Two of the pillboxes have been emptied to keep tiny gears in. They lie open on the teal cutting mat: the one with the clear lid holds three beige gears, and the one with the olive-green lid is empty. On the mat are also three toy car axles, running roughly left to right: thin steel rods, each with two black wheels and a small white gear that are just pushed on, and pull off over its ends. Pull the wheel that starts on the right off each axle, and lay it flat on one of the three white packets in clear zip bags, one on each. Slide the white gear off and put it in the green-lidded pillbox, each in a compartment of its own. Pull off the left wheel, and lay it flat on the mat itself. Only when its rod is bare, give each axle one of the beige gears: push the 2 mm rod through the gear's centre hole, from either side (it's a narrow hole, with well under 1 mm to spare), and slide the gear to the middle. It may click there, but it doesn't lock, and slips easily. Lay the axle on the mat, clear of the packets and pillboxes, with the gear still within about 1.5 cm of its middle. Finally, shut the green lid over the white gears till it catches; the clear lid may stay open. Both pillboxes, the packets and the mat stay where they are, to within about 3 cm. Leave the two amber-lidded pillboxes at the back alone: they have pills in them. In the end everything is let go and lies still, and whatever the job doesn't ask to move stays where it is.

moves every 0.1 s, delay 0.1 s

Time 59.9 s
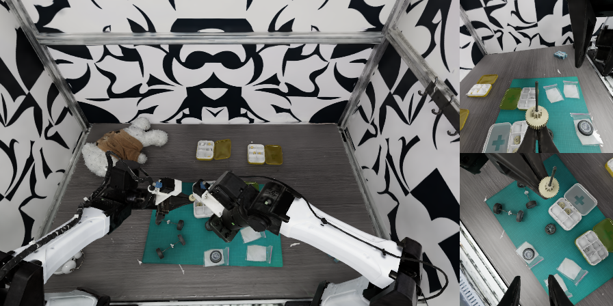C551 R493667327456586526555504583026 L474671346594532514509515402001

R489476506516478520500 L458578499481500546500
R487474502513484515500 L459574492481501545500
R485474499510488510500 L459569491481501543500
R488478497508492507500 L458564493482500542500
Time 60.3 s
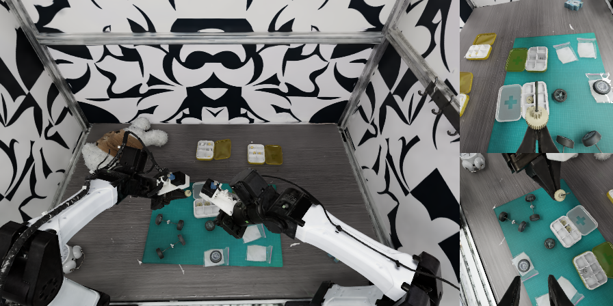C551 R493666330440576525542503591026 L467684356576564515507515401001

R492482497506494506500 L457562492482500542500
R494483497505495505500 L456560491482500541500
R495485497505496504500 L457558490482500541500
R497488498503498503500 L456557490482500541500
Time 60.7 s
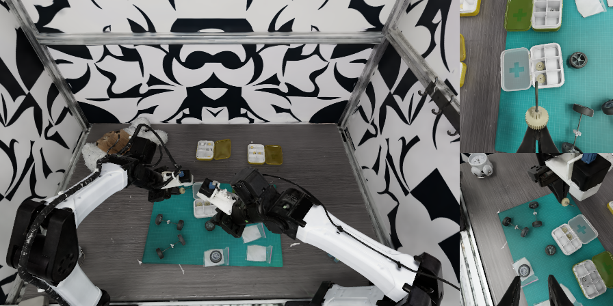C551 R491664330437573525538502593026 L459693364551585516506515401001

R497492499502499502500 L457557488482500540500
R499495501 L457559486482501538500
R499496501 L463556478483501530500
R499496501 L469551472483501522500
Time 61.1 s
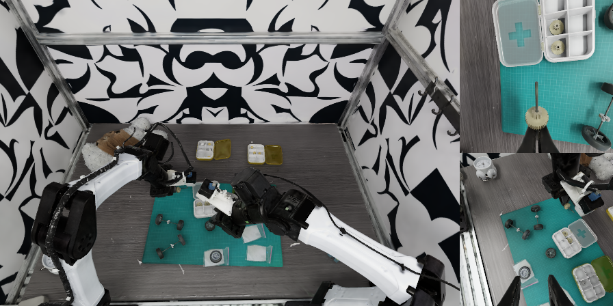C551 R490663329435572525536500593026 L453704370524596514503514401001

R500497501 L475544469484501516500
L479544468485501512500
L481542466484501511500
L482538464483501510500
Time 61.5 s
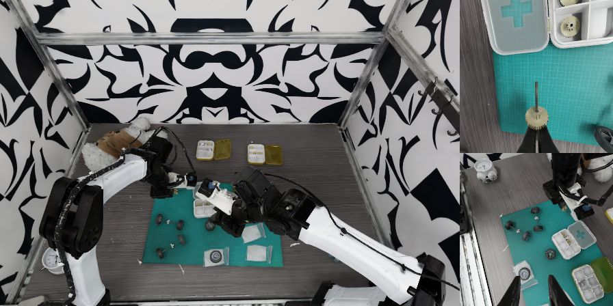C551 R490662329434571525536500593026 L450709372517598514503514401001

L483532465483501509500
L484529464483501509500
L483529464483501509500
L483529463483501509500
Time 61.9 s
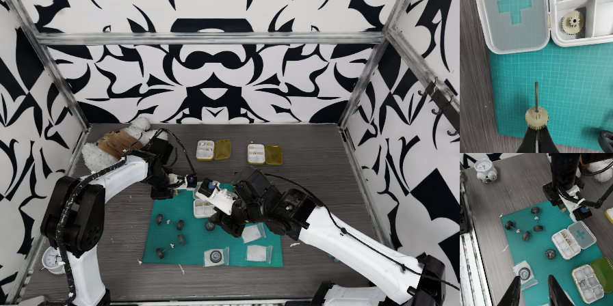C551 R490662329434571525536500593026 L450711372516598514503514401001

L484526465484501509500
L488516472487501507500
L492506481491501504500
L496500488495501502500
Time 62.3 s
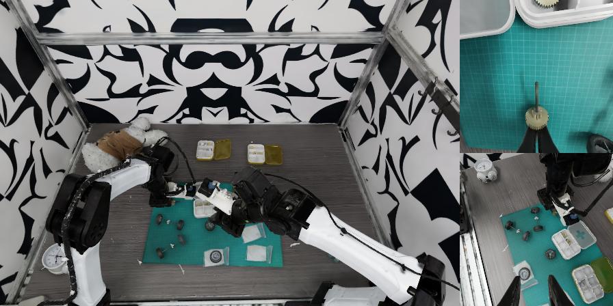C551 R490662329434571525536500593026 L447718366510599504502504400001

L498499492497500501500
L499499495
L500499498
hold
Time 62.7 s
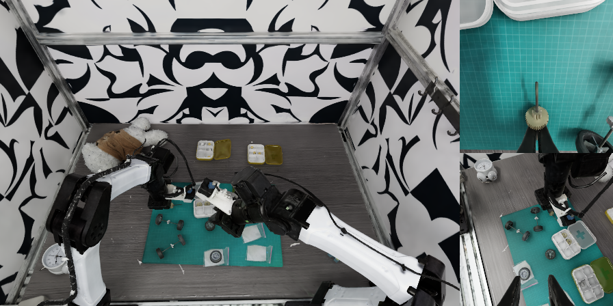C551 R490662329434571525536500593026 L446718363508600500501500400001

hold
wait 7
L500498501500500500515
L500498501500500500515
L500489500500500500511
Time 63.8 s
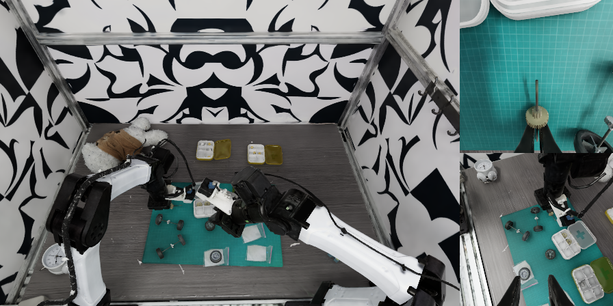C551 R490662329434571525536500593026 L446718363508600500501499400009

L500480500
L500467498500494501500
L502455498501488502500
L504461478501481504500
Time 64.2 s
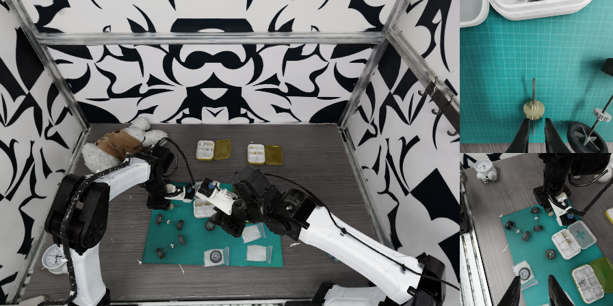C551 R490662329434571525536500593026 L446714362508600498504498400015

L505474457499476505500
L504489438497473506500
L503498433495471507500
L502500441497470507500
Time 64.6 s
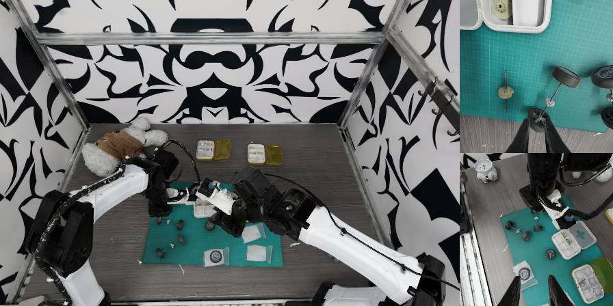C551 R490662329434571525536500593026 L449706348504600500522499402015

L502500448498470507500
L502500453499471506500
L501501456499473506500
L499501472500479505500
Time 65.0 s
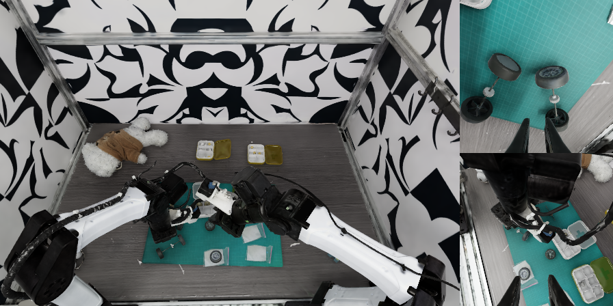C551 R490662329434571525536500593026 L452707330499600497543498410015

L497500488501485504500
L495500500501490503500
L495500502501494502500
L495500502501497502500
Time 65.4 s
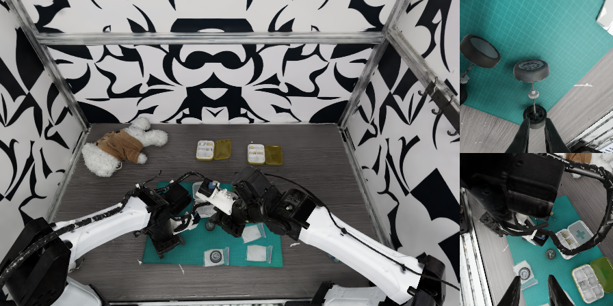C551 R490662329434571525536500593026 L453707324498600496554498416015

L496500501
L496500501
L497500501
L498500500
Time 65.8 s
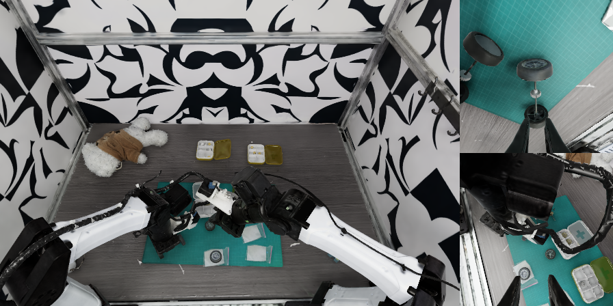C551 R490662329434571525536500593026 L453707325496600497556500417015

hold
hold
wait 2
L498505500500499499500
L497511500500498498500
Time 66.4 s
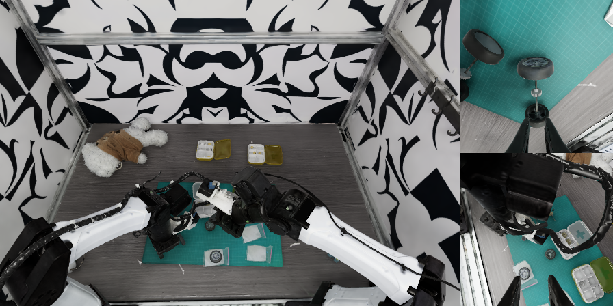C551 R490662329434571525536500593026 L452707324496600497556500417015

L499514501
L504514504502499497500
L507512506502500497500
L507509506502500497500
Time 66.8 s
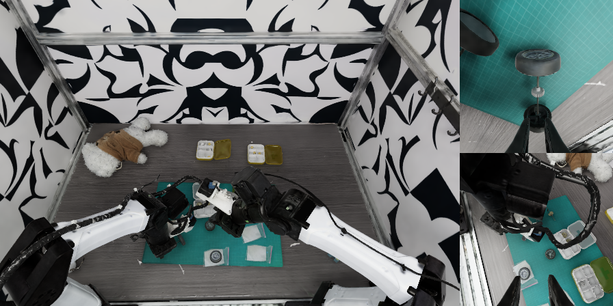C551 R490662329434571525536500593026 L450711323495600496557500418015

L507509505
L506511504
L505513503
L504515503
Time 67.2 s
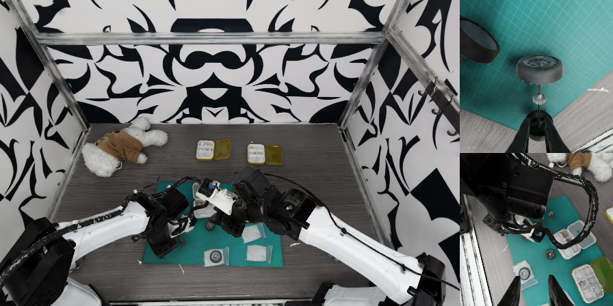C551 R490662329434571525536500593026 L450712324496600498557500418015

L504512503
L505509503
L505506503
L504505502
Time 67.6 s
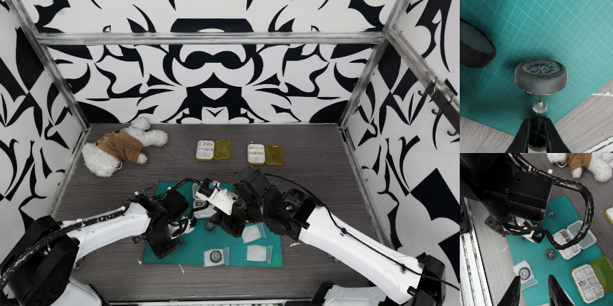C551 R490662329434571525536500593026 L450714324496600498558500418015

L504505502
L504505502
L503505501
L503503501
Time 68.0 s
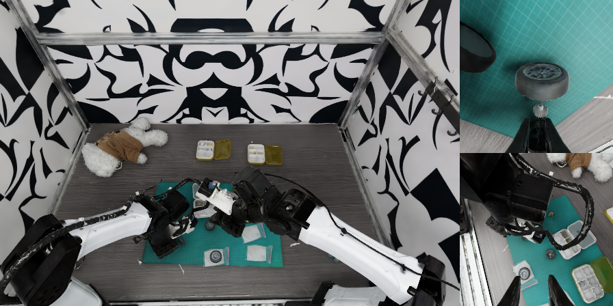C551 R490662329434571525536500593026 L451715324496600498557500418015

L502501501
hold
hold
hold
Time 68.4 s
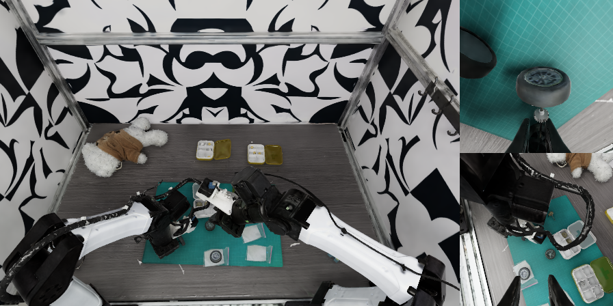C551 R490662329434571525536500593026 L451715325497600498557500418015

hold
R500500500500500500536 L500500499500500500485
R500500500500500500536 L500500499500500500485
R500500500500500500519
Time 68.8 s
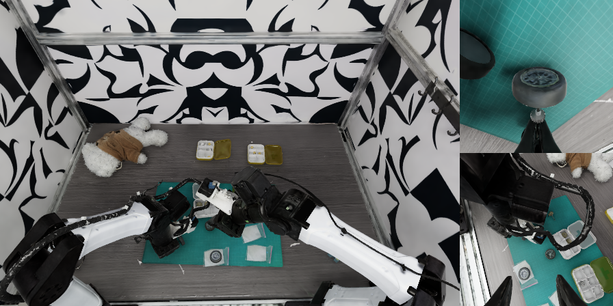C551 R490662329434571525536500593052 L451716325497600498557500418002

hold
hold
hold
L501491501503502492500
L501482501506505483500
